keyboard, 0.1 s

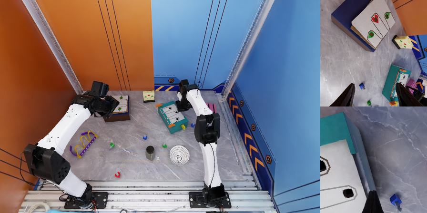R 149 786 642, -4 98 21, 98 0 22, 0. L -257 643 539, 14 82 56, 57 -53 63, 61. Camera 879, 0 76 65, 100 0 0

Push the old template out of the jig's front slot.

R> f2
